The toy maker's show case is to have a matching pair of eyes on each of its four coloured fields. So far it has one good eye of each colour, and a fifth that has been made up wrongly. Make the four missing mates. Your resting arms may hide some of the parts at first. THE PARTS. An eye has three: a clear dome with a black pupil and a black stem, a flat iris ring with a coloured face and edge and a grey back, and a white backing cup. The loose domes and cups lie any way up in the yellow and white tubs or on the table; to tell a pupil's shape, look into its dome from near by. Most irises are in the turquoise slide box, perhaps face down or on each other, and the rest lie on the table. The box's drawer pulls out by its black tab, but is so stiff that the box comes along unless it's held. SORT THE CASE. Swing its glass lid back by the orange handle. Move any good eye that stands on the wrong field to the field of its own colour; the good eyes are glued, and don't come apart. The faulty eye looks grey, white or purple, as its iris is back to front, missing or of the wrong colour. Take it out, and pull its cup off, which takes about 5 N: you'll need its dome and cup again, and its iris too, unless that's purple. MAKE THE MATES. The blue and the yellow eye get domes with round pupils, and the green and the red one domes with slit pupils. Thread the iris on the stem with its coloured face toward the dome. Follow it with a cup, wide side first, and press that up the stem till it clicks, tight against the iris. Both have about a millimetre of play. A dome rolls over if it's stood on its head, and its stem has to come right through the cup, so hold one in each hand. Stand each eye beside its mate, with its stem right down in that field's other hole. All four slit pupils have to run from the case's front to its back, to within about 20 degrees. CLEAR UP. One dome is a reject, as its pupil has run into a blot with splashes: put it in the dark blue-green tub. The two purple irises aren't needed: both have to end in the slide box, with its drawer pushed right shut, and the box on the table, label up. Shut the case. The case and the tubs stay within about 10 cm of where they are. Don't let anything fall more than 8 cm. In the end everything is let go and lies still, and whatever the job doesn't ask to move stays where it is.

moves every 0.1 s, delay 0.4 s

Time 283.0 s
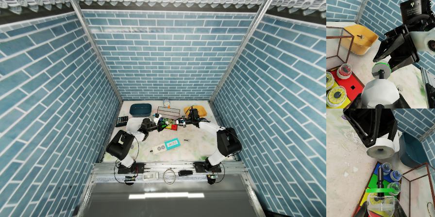C551 R524688359409540512490451587030 L508684354593512534536451421039

L507501501
L509502502500501499490
L509502502
L509504503
L510506504
L511506504
L511506504499501500490
L507506503
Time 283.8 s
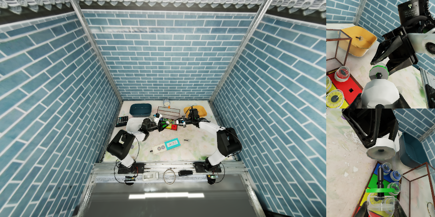C551 R524688359409540512490451587030 L509683354593511534535451420039

L505506503
L504506502
L504506502
L504506502
L503506502
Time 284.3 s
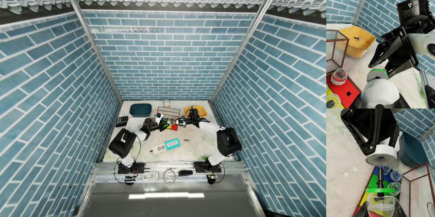C551 R524688359409540512490451587030 L512683355594510533533451419039

L503505501
L501503501
L501501500
hold
hold
